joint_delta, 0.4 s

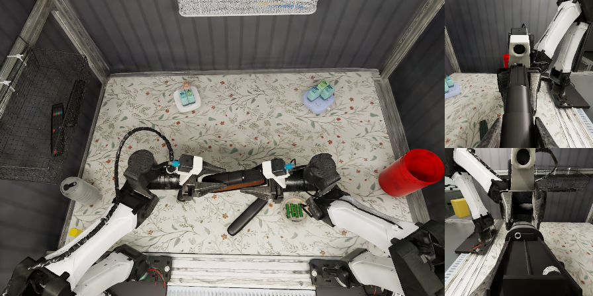R joints 29 80 27 54 -63 0, 205 -15 223, -5 100 1, 100 5 -1, 35. L joints -24 66 30 33 64 4, 206 45 253, 2 -100 -4, -100 -2 -1, 33. Camera -1 -3 868, 42 7 -90, 2 -100 -6

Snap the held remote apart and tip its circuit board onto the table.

R434457486473441516465 L611430481392593553467
